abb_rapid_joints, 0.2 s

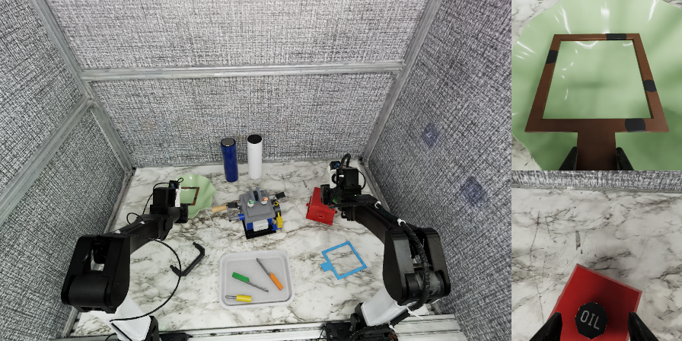R joints 1 92 58 -8 0 -1, 446 -298 146, 75 1 -66, 2 -100 1, 51. L joints -5 97 51 -1 -4 0, 431 277 86, 69 0 -72, -4 -100 -5, 27. Camera -124 6 885, 68 -3 -73, -5 -100 -1
T_ROB_R: MoveAbsJ [1.1,92.1,57.7,-7.7,-0.1,-0.6], vmax, fine, tool0;
T_ROB_R: g_MoveTo 50.8;
T_ROB_L: MoveAbsJ [-4.9,96.5,51.0,-0.8,-3.8,-0.5], vmax, fine, tool0;
T_ROB_L: g_MoveTo 27.2;

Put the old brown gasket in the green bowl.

T_ROB_R: g_MoveTo 51.9;
T_ROB_L: MoveAbsJ [-4.7,97.2,49.2,4.0,0.8,0.9], vmax, fine, tool0;
T_ROB_L: g_MoveTo 0.0;
